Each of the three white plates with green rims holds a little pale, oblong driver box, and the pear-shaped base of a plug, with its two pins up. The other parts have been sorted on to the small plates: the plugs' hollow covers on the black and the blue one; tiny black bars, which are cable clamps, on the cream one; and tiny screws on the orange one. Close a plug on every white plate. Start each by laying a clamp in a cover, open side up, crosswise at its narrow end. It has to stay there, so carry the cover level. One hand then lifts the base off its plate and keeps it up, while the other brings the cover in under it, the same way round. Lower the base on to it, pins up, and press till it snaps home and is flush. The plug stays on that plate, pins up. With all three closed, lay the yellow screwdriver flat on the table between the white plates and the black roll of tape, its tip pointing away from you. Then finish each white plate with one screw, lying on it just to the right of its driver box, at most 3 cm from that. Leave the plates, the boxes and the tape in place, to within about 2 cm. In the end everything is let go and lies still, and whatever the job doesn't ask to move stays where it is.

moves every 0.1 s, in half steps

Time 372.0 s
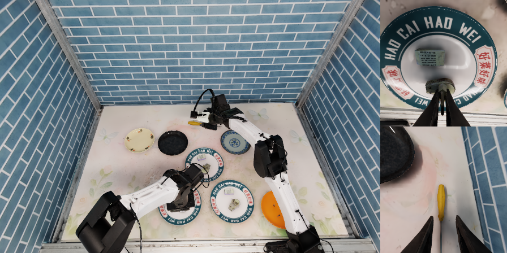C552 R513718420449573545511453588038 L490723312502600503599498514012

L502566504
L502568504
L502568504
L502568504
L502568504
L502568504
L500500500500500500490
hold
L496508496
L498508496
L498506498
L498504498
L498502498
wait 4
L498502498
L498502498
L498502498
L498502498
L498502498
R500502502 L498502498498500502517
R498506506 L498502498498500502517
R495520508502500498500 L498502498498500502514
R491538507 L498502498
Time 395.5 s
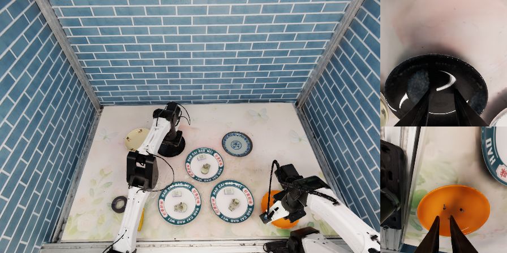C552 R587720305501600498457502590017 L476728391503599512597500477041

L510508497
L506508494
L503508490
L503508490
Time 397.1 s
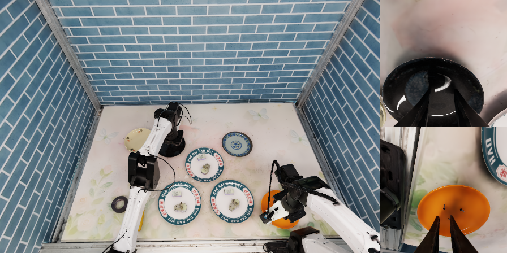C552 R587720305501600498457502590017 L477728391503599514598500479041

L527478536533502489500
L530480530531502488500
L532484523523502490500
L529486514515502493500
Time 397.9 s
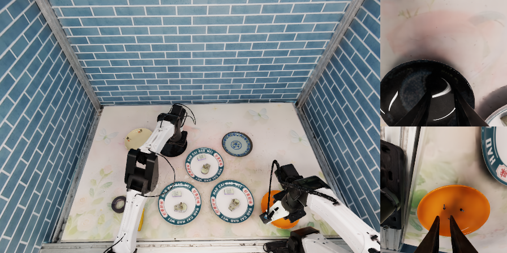C552 R587720305501600498457502590017 L483727392506597523598499478041

L525490518
L521492516
L517492513
L513492513
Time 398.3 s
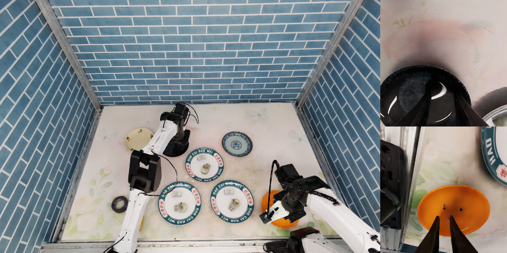C552 R587720305501600498457502590017 L486727394507597524598499478041

L507492511
L503494508
L502494506
L501492508
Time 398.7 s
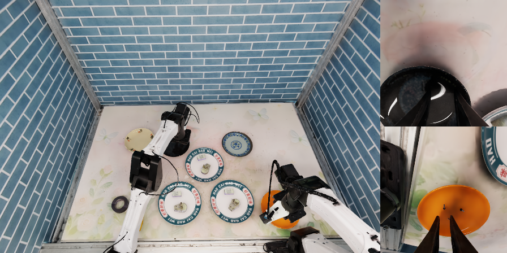C552 R587720305501600498457502590017 L487727395507597524598498478041

L501492508
L502494506
L500494506
L500494506
L502494506
L502494506
L502494506
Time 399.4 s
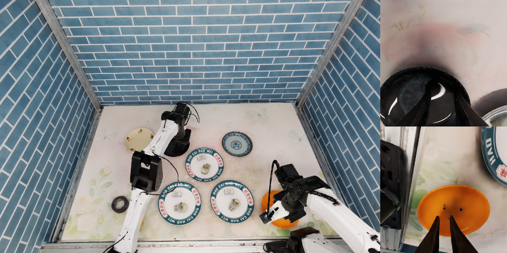C552 R587720305501600498457502590017 L487727395507597524598498478041

L500494504
L500496504
L498496504
L500498502
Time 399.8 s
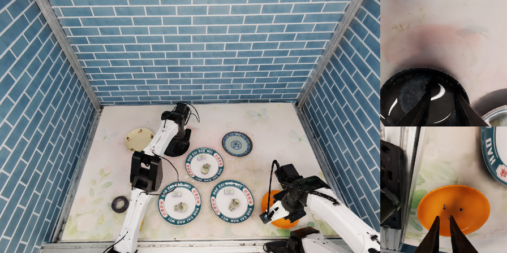C552 R587720305501600498457502590017 L487726395508597525598498478041

hold
R500506506504500502500 L496494494500500500500
R501510510 L491492487496500502500
R503520512506498502500 L487474483494500502500
R505530512504496502500 L487450481494500502500
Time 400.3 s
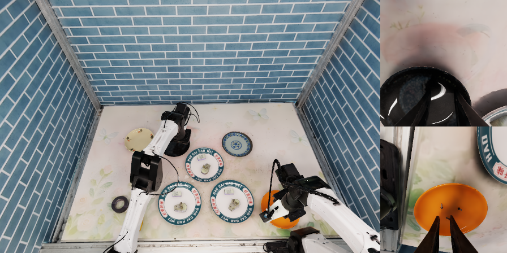C552 R587720307501600501458500591017 L487726395508597524598498478041

R506538504502494500500 L491414489502500500500
R506540500500494500500 L494392500510500497500
R504536498 L489390493512500497500
R502530496500496500500 L483388483512500497500
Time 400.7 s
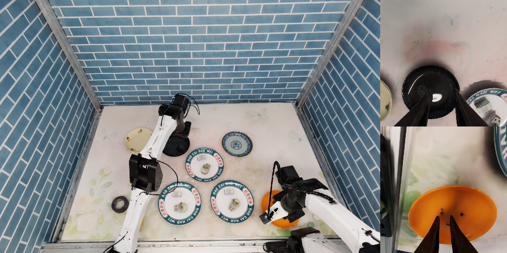C552 R588725307501600500456500590017 L488712396510595530597497478041

R502524494498498500500 L462394471506496500540
R503520492 L446388468506492500540
R503516492 L417406459510484501534
R503514492 L394432449514480499514
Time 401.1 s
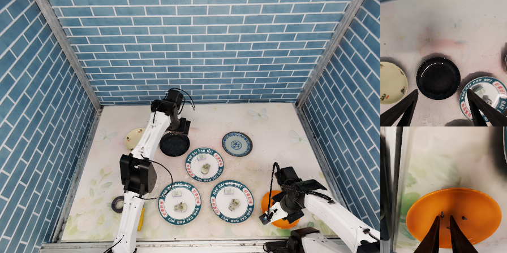C552 R588726306501600500456500590017 L483702393509594532598497480086

R502512494 L377452428516478499507
R502512494 L379450438526476498500
R500510494 L383454434528476498500
R500506496 L383462430526478500500
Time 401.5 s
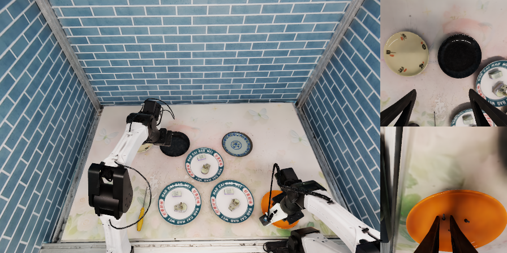C552 R588728306501600499456501590017 L460699374505594533600497494093

L384470424524478502500
L382472422524478502500
L384476418522480504500
L386478419522482504500
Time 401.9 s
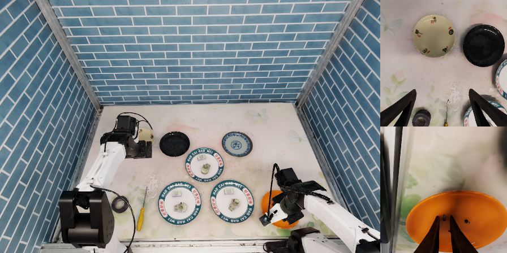C552 R588728306501600499455501590017 L441698359499592540600497508093

L386480417520484506500
L388484415518486503500
L396486417516488505500
L404488420516490505500
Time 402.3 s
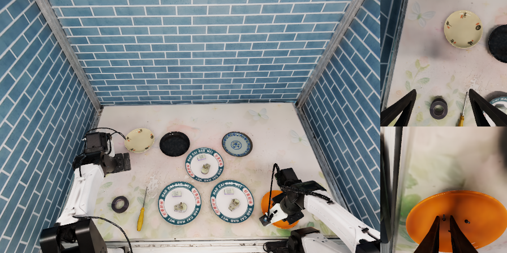C552 R588728306501600499455501590017 L421697344492589545598498521093

L431492438511494507500
L450494454507498507500
L478496478506502506500
L493496487504504504500
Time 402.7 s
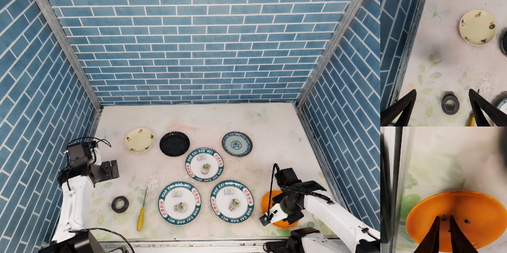C552 R588728306501600499455501590017 L413697338489588547597499525093

L501496492504504502500
L500494494504504502500
L500494494
L498494494
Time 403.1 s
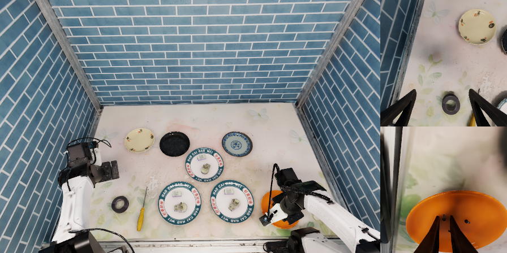C552 R588728306501600499455501590017 L413697338489587547597500524093

L500496494
L500498496
hold
hold
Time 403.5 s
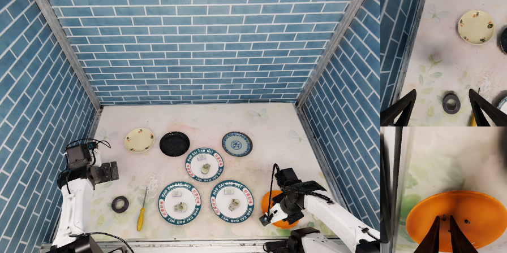C552 R588728306501600499455501590017 L413696337489587548597500523093

hold
R500500500498500500483
R500500500498500500483
R500500498498500500495
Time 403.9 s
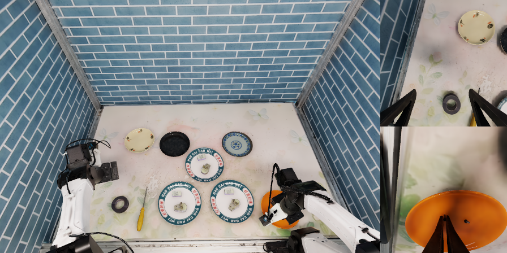C552 R588728306501600500455501590004 L413696337489587549597500523093

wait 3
R501494492496500500496
R503488484492500499496
R503472484492500499496
R501454486492500499496
R484436521502502500496
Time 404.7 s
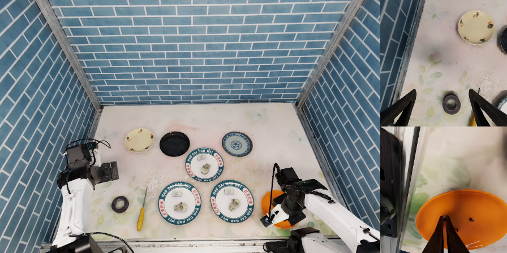C552 R589725304502600495456505590004 L413696337489587548597500523093

R466428547510504503496
R435440581510512503496
R410456599508518503496
R393472614504526502496
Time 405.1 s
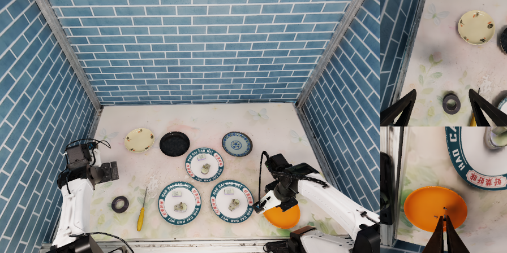C552 R579717315502600496457505590004 L413696337489587548597500523093

R384482621506534502496
R380482625510536503496
R380482625508536503496
R382486619506536500496
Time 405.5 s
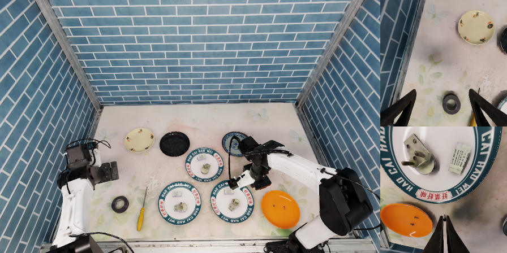C552 R561716334503600495469506595004 L413696337489587548597500523093

R385488613502534498496
R387488603500534496496
R392488600496532496496
R394490598496532496496
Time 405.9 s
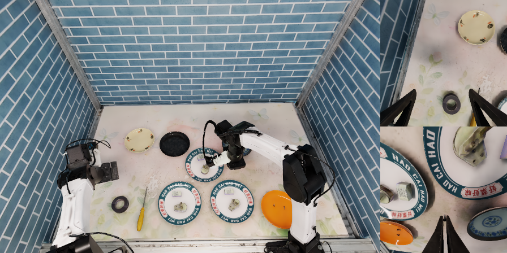C552 R544716352503600495481505598004 L413696337489587548597500523093

R396494596498530496496
R407506581502526498496
R418516566504522500496
R447528538504514500496
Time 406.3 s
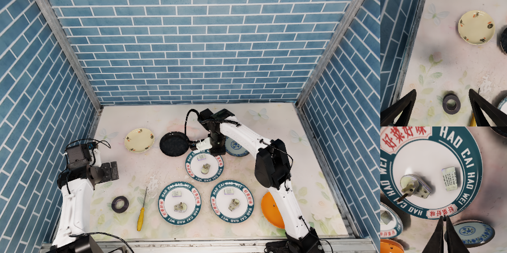C552 R527718370502600498493502600004 L413696337489587548597500523093

R462532523504510502496
R477532506502506500496
R478530504
R478528502
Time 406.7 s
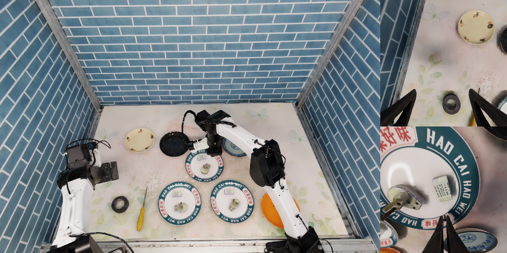C552 R524723372502600497497503600004 L413696337489587548597500523093

R480528500
R482520501504500500496
R484514503
R484510503
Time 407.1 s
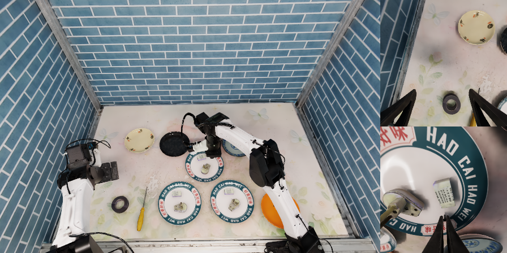C552 R524725371502600497497503600004 L413696337489587548597500523093

R486510503
R486506505
R486506503
R486506503
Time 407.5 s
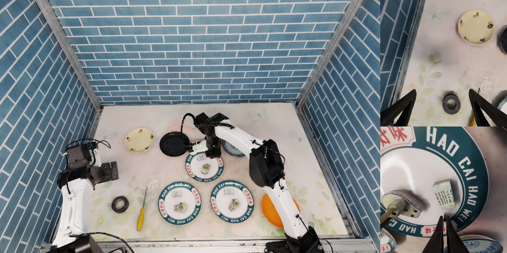C552 R523726371502600498497502600004 L413696337489587548597500523093

R488506503
R494506504
R498504504
R500500504
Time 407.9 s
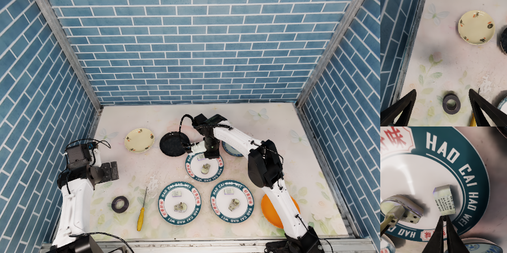C552 R522727371502600498497502600004 L413696337489587548597500523093

R500498504
R500496502
R500496502
R500496502
R500496502
R500496502
R500496502
R500496502
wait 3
R500498502498500500514
R500498500498500500506
hold
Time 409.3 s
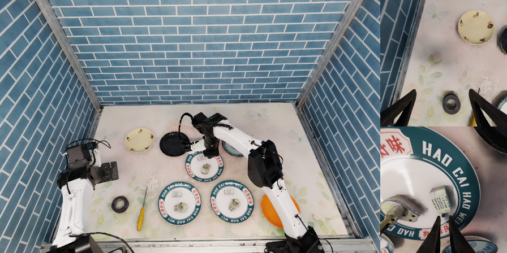C552 R521725372501600500497500600014 L413696337489587548597500523093

R507508493
R507508493
R505508492
R502508494
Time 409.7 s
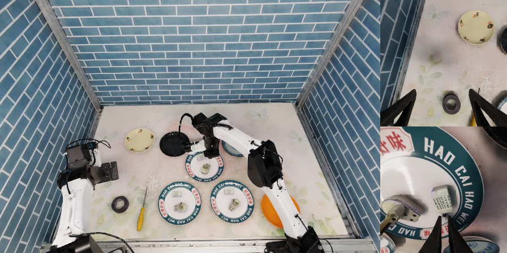C552 R522726372502600499497501600010 L413696337489587548597500523093

R500506496
R500504496
R503498492
R507492489494500498500
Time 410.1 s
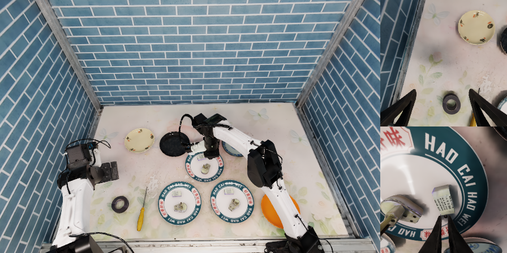C552 R522726371503600498497502600010 L413696337489587548597500523093

R509472487494500498500
R507450489496500498500
R502426496502504502500
R502408502506508506500
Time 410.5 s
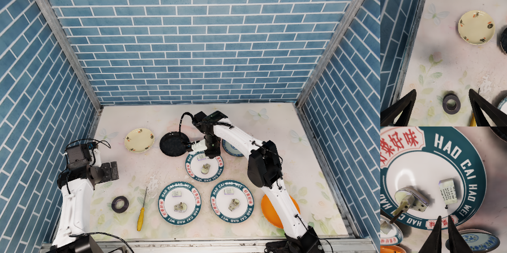C552 R523721370504600496497504600010 L413696337489587548597500523093

R523410492511524509507
R542414477515540513507
R579428446513560511500
R595430443521574516500
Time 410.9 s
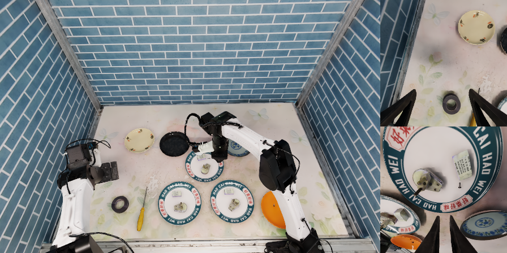C552 R533715360506600493515506599016 L413696337489587548597500523093

R607446436521582514500
R610464431519586512500
R610478429515588509500
R610486425513588509500
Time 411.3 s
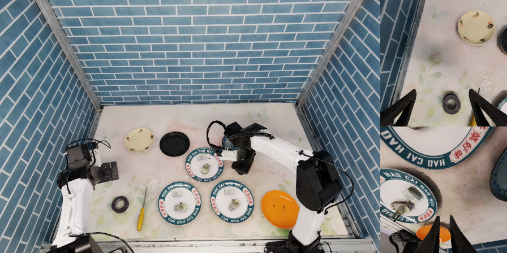C552 R555713344505600493553503585016 L413696337489587548597500523093

R613488423513590507500
R613488419514588505500
R613492419516588505500
R613498419514586503500
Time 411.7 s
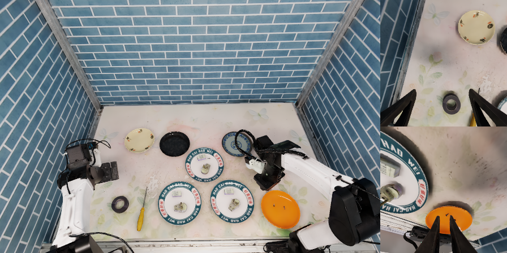C552 R576713327503600493585502553016 L413696337489587548597500523093

R606508428516580503500
R599518438516574503500
R576526456514556501500
R556530474514542501500
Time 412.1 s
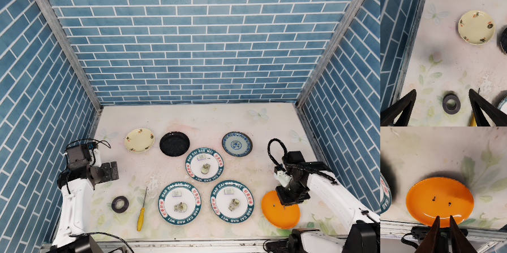C552 R592717314500600494599501517016 L413696337489587548597500523093

R527524494512522501500
R512518503510510501500
R503506512512504499500
R503500516512502499500
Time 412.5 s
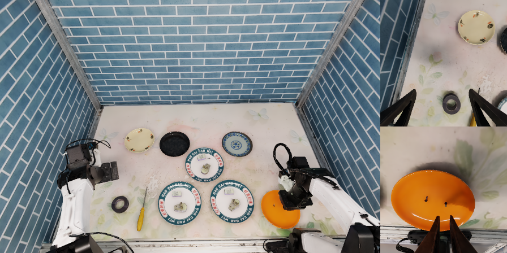C552 R594721312500600493599501511016 L413696337489587548597500523093

R503496516512502499500
R503494516510502499500
R501494514510502499500
R501494514510502499500
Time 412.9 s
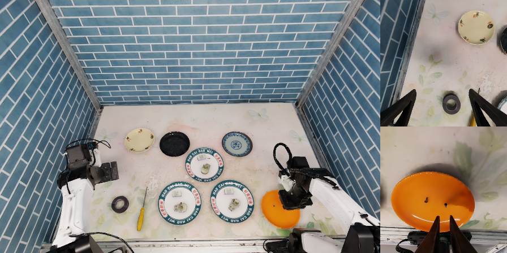C552 R594721312500600495599501511016 L413696337489587548597500523093

R501496512510502499500
R501496508508502501500
R502498504
hold
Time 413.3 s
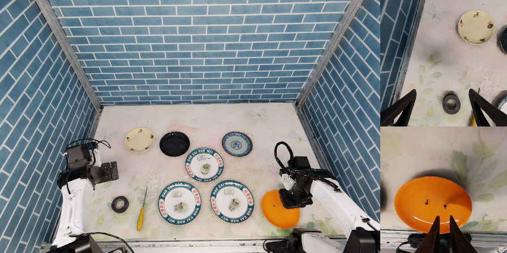C552 R594720314500600499599500510016 L413696337489587548597500523093

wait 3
R500506502
R501510508502500500500
R501518508
R501526508
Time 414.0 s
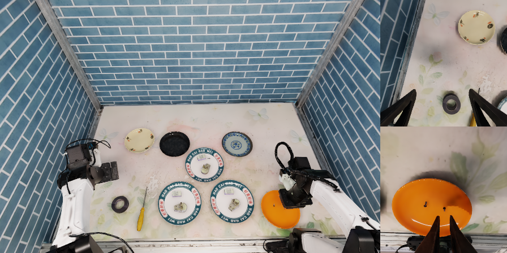C552 R595722314500600500600500509016 L413696337489587548597500523093

R502530504
R502530502
R502524502
R500520502
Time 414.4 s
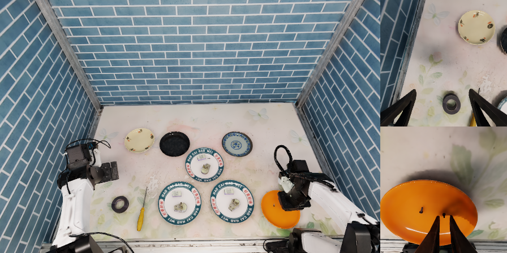C552 R595726313500600499600500509016 L413696337489587548597500523093

R500514502500498500500
R500510500
R500506500
R500504500
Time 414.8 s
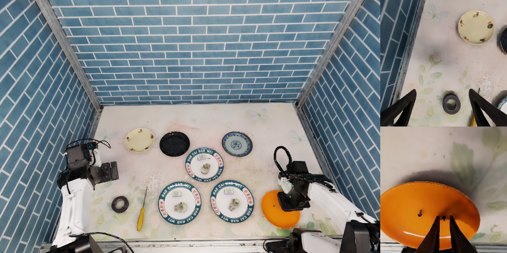C552 R595727314500600500600500509016 L413696337489587548597500523093

hold
hold
R500502498496498500483
R500502498496498500483
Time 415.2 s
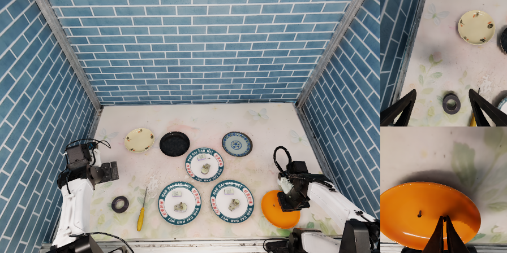C552 R595728313500600499600500509005 L413696337489587548597500523093

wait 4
R499496492496498500496
R499490486492498499496
R499472482490498499496
R498456478488498499496
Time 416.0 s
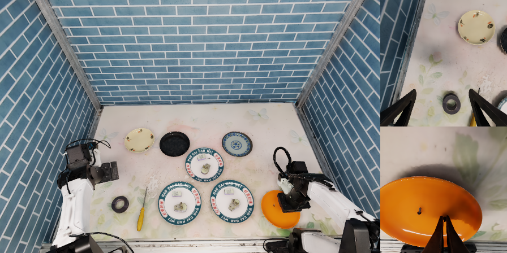C552 R595727312500600496600501509004 L413696337489587548597500523093

R480436494496492500496
R463426507502484500496
R422430516504468500496
R392438521504458500496
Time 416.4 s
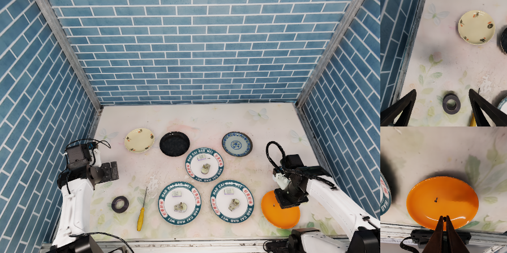C552 R587717314500600498597500524004 L413696337489587548597500523093

R364450521500450500496
R354458522500450498496
R348462522500450498496
R348462522500450500496
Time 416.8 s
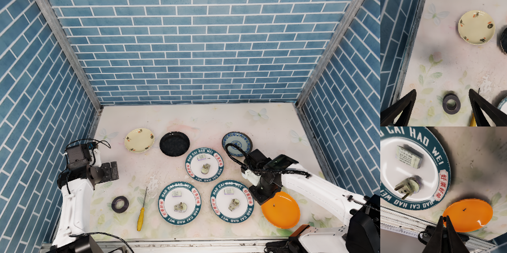C552 R562711318501600498583500556004 L413696337489587548597500523093

R347466526502448500496
R345474526502444500496
R346490522500440500496
R348502518500436498496
